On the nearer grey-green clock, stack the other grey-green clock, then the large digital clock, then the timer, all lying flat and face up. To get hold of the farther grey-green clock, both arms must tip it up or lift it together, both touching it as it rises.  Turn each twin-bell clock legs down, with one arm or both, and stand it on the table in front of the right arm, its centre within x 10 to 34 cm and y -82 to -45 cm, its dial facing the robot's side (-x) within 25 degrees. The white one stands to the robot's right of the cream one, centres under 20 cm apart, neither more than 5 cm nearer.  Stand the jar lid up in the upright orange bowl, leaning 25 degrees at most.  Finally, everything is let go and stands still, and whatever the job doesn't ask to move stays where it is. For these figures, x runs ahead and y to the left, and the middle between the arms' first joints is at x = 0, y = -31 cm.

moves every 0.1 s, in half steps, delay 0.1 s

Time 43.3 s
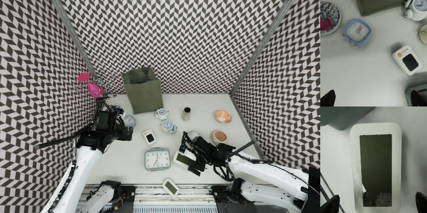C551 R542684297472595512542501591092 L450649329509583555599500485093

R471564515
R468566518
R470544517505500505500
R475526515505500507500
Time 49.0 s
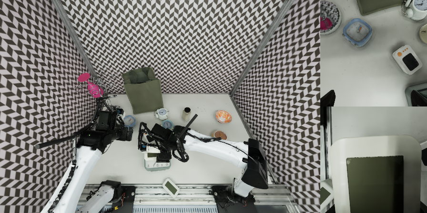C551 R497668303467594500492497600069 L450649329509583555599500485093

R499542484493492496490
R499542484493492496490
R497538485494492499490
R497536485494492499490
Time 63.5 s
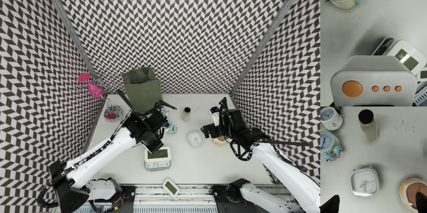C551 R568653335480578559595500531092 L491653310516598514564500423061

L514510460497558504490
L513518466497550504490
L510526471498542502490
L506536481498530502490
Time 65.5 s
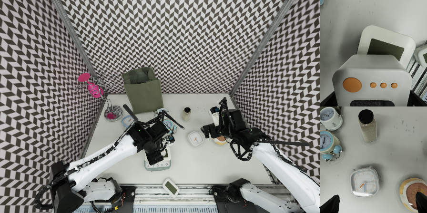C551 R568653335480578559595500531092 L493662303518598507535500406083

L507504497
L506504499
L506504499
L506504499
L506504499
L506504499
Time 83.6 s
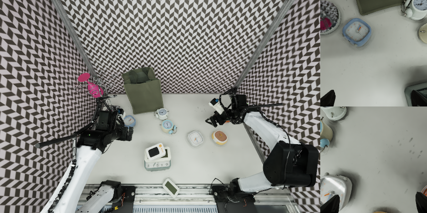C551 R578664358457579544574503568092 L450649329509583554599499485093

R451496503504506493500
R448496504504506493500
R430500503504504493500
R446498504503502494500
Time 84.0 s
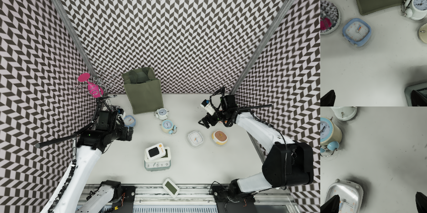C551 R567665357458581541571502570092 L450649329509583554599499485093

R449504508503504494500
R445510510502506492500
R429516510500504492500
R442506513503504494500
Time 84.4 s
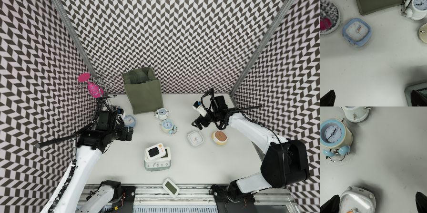C551 R556667355458583537569502573092 L450649329509583554599499485093

R447502520505504495500
R442500523507506495500
R426504522507504495500
R437502518507502497500
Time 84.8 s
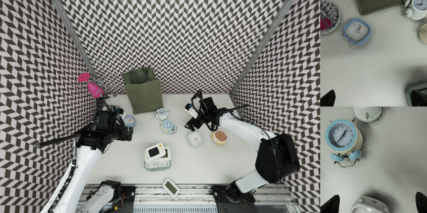C551 R545671354460585533566502575092 L450649329509583554599499485093

R441504519507504497500
R440504523507504495500
R430508523507504495500
R437506518507502497500
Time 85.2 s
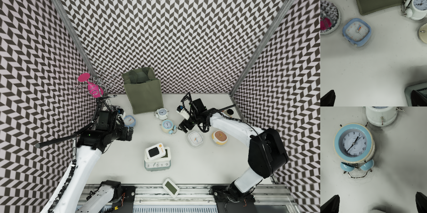C551 R535675353460587530564502577092 L450649329509583554599499485093

R450504517507504497500
R459498521507506497500
R459496522508506500500
R460496519508504500500
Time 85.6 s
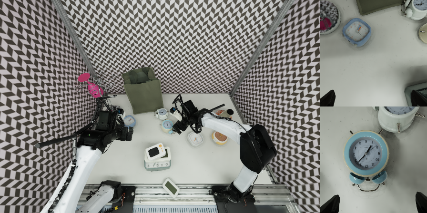C551 R526678353461588528562502578092 L450649329509583554599499485093

R468498516506504499500
R474496519508506500500
R476494520508506500500
R478492518508506500500
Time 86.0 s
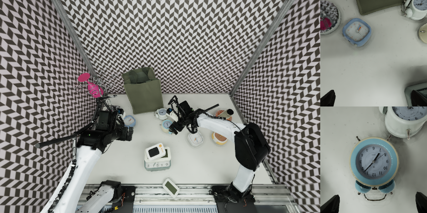C551 R522680352462588527561503579092 L450649329509583554599499485093

R476492518508504500500
R476492518508504500500
R480492517506504499500
R486492518506506499500
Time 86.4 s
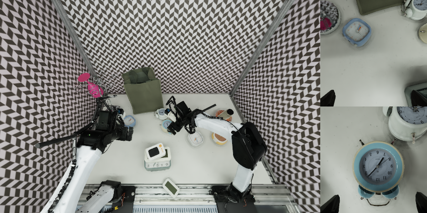C551 R519680352462588527561502580092 L450649329509583554599499485093

R493490517506506499500
R495490513506506499500
R495490513506506499500
R495490513506506499500
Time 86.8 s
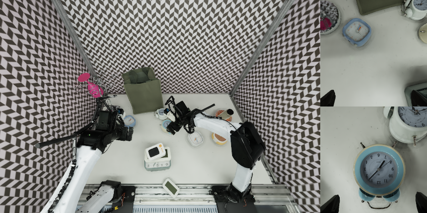C551 R518680353462588527561502579092 L450649329509583554599499485093

R496492511506504499500
R498494510
R499498506
R499498506
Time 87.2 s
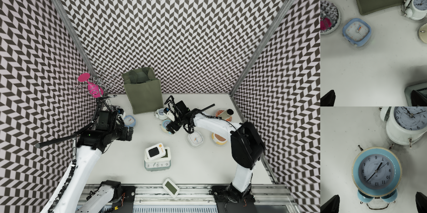C551 R518680354463588529562500578092 L450649329509583554599499485093

R497498504
hold
hold
hold
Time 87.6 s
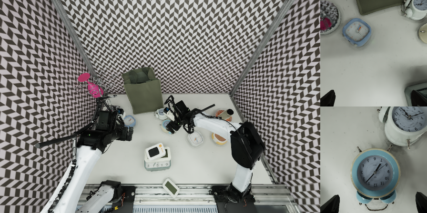C551 R518679355463588530563500578092 L450649329509583554599499485093

hold
R486522507
R475544515
R468560520
R472564519
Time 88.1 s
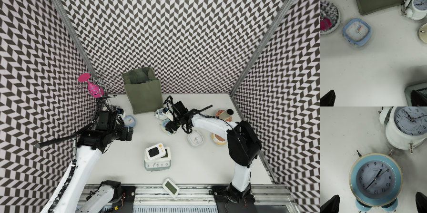C551 R515685356463588529562500578092 L450649329509583554599499485093

R473554521
R472544527
R477528524505502505500
R484518517
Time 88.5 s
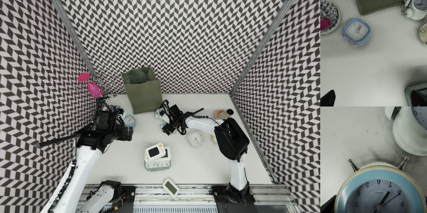C551 R512694359463589529562500578092 L450649329509583554599499485093

R494506509
R497500506
R500498502
hold
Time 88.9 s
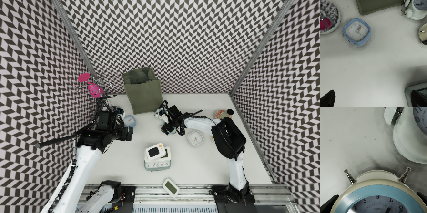C551 R510695360462587530562500578092 L450649329509583554599499485093

R502500498
R502498498
R505498497498500498476
R505498497498500498476
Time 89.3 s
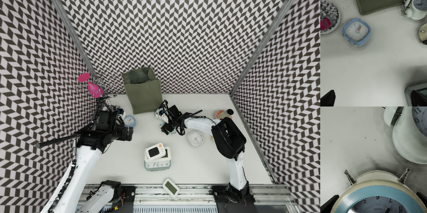C551 R510695360462587531563500578087 L450649329509583554599499485093

R505498497498500498486
R505498497498500500486
R503484496498500500486
R502472498
R502452498
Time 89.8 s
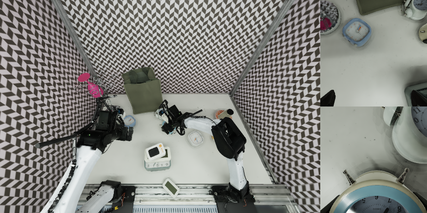C551 R510695360463588530563500578083 L450649329509583554599499485093

R500430502
R497410504
R497392506506500503490
R500406502507500505490
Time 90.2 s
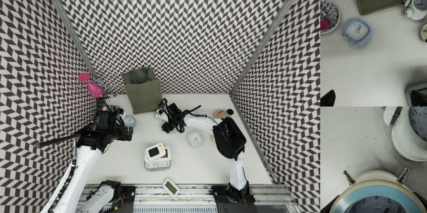C551 R511691360465590527563501578083 L450649329509583554599499485093

R500420502507500505490
R500440500507500505490
R500452500507500505490
R497454504507500505490
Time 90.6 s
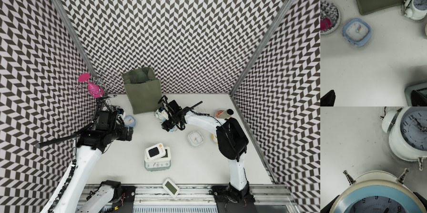C551 R511686360465590527563501578083 L450649329509583554599499485093

R495454503509500506490
R495456505507500505490
R495464505507500505490
R495480503
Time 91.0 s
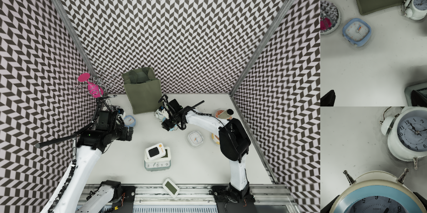C551 R511682360464589529563500578083 L450649329509583554599499485093

R498496502
R498504502
R500506502
R498506502
R498506502
R498506502
R500506502
R500506502
R500506502
R500506502
R525510507500484500490
R552512514500470500490
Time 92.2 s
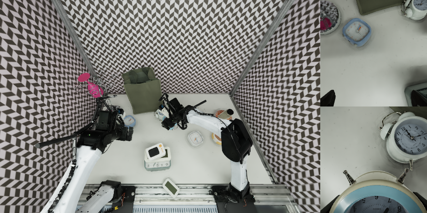C551 R510680360463588530562499578083 L450649329509583554599499485093

R574516519498456500490
R592522520498450498490
R591526506496444497490
R581530491494438497490
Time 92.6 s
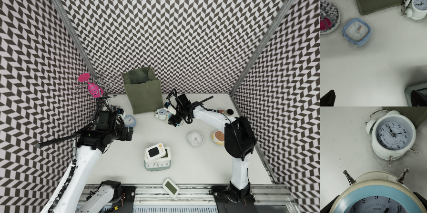C551 R522679367458587527551497586083 L450649329509583554599499485093

R574532486492434498490
R570532487490432500490
R568536487490434500490
R573538484488438500490
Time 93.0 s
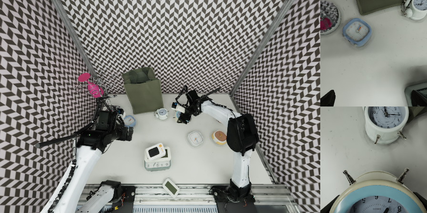C551 R535681371455587518528495596083 L450649329509583554599499485093

R547534470485452501490
R531540465485460503490
R524544462485466503490
R513540464485472505490
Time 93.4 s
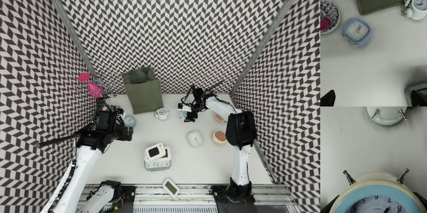C551 R544684374454588510509493599083 L450649329509583554599499485093

R510544469485480505490
R510546471485488505490
R505540473485492505490
R501542472484494507490
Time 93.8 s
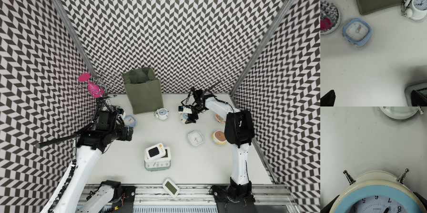C551 R545688373454589506501494600083 L450649329509583554599499485093

R502544470482494507490
R502544468482494507490
R505548466481496504490
R505548466483496505490
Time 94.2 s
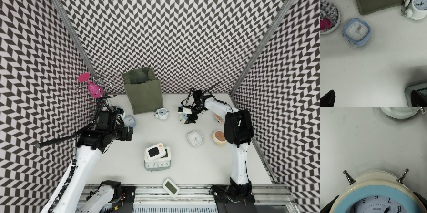C551 R545690374453588506499493600083 L450649329509583554599499485093

R505544466483496505490
R505540466483496505490
R505536466483496505490
R505532466481498504514
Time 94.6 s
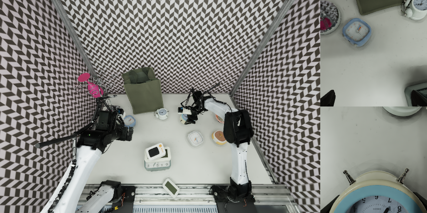C551 R545691374453588506499493600083 L450649329509583554599499485093

R507530465481498504511
R509528465481498504509
R513528466481498502500
R511528465482498500500
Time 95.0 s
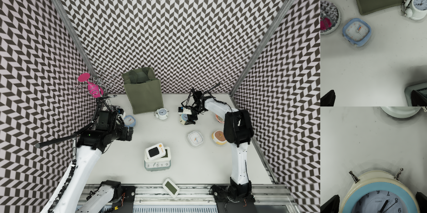C551 R545691374452587506499493600092 L450649329509583554599499485093

R511528465482498500500
R509530465482496500500
R509530465482498500500
R509530467482498500500
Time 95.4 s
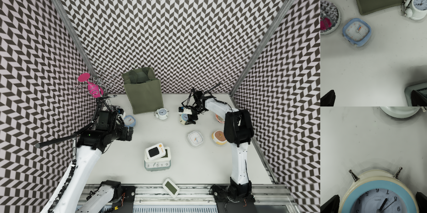C551 R545691374451587506499492600092 L450649329509583554599499485093

R509530467482498498500
R508528469484498499500
R505520474488498500500
R503510482492500500500
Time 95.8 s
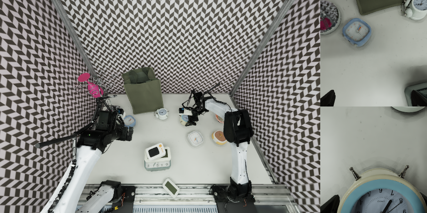C551 R546694372451587502498497600092 L450649329509583554599499485093

R500502492
hold
hold
hold
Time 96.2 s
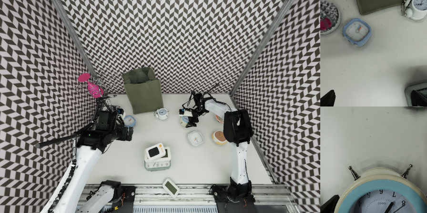C551 R546695370451587499498500600092 L450649329509583554599499485093

R506480503
R511462504
R521444506500502500500
R526426511502502500500
R538408514502508500500
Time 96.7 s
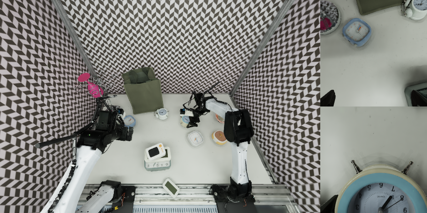C551 R548693369451587496499504600092 L450649329509583554599499485093

R547400511500514500500
R535416507494524501500
R519430506490532500500
R503444505480554500500
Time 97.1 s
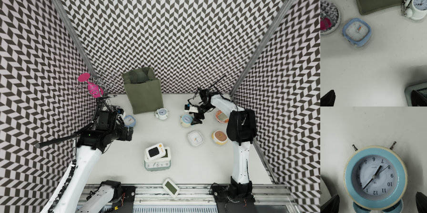C551 R556686370452587495509511599092 L450649329509583554599499485093

R495450507469572500500
R494450511455600499500
R493450513444620497500
R493450515437634498500
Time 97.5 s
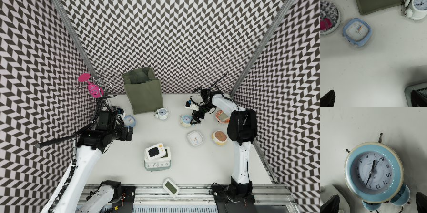C551 R556685368452587493541529587092 L450649329509583554599499485093

R493452517433642497500
R493454517431646497500
R495454517432648495500
R495454517432648495500
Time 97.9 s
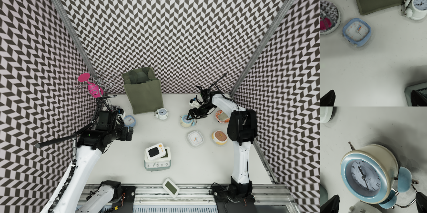C551 R555685368451587493583549528092 L450649329509583554599499485093

R495454517432648495500
R495454517432648495500
R495454517432648495500
R495454517432648495500
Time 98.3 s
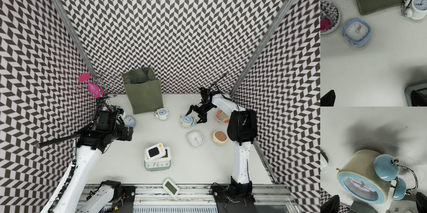C551 R555684368451587493577540450092 L450649329509583554599499485093

R495454517432648495500
R497454518440632494500
R497456518450616494500
R497456518470578496500
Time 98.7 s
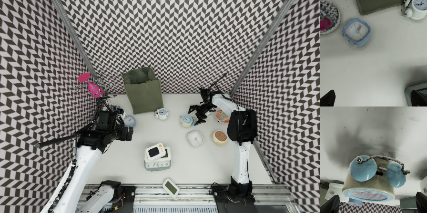C551 R554684368450586493527508404092 L450649329509583554599499485093

R497456518489548496500
R497456518503524496500
R498456518509514498500
R498456518513508498500
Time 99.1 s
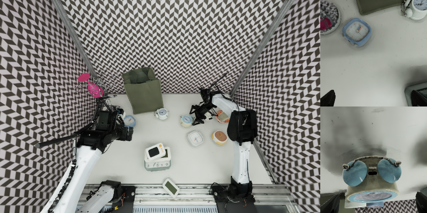C551 R554684369450586493503494400092 L450649329509583554599499485093

R498456518515504499500
R498460518515502497500
R499470516513500496500
R500488512509500498500
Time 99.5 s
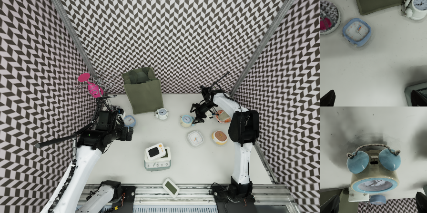C551 R554679370449586497500497400092 L450649329509583554599499485093

R501504506
R504510501
R504510499
R503510496
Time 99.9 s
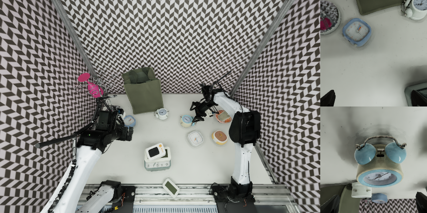C551 R553677371450587501500501400092 L450649329509583554599499485093

R503510496
R501508496
R501508496
R501508496
R501508496
R501506496
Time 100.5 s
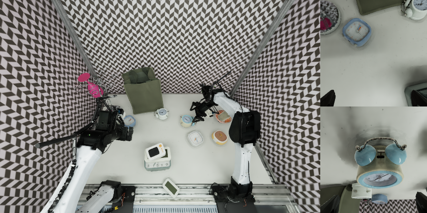C551 R554678371450587500500500400092 L450649329509583554599499485093

hold
hold
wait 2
R484524497500504500500
R469546494500510500500
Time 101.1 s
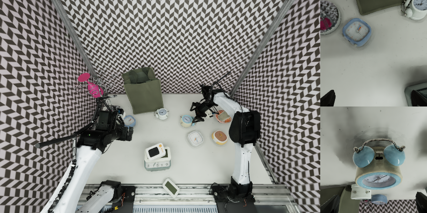C551 R554679371450587500500500400092 L450649329509583554599499485093

R458558494500510500500
R454548507506508501500
R458538518510506502500
R461542521508506502500
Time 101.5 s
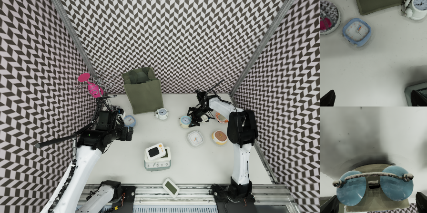C551 R548689368450587499498497400092 L450649329509583554599499485093

R474536517506506501500
R481532515
R490530508
R495526507
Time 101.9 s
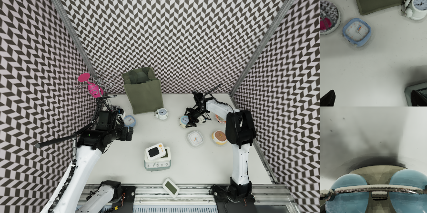C551 R544691369450586502496500400092 L450649329509583554599499485093

R497522504
R500518502
R500518502
R500518502
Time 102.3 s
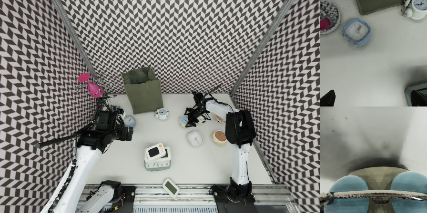C551 R544692370449586503496501400092 L450649329509583554599499485093

R500518502496502497476
R500516500496502497476
R500516500496502497486
R500514500496502497486
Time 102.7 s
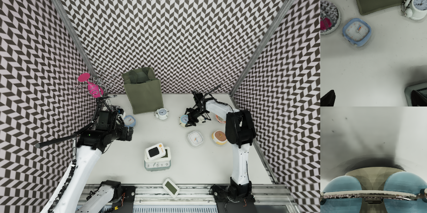C551 R544692370449586503495501400083 L450649329509583554599499485093

R500502500496500497486
R498488500
R498468500
R498446500
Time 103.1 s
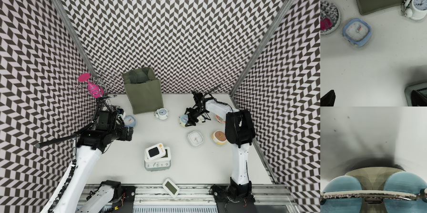C551 R544692370450587503495500400083 L450649329509583554599499485093

R498424500
R496408499
R494424497
R495442495
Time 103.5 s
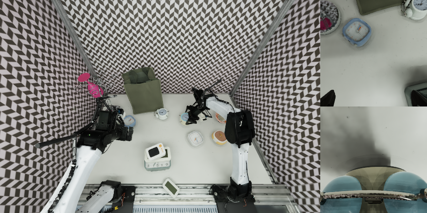C551 R544686371452588502495499400083 L450649329509583554599499485093

R496456491
R495458495
R494458501505500505490
R493456503507500505490
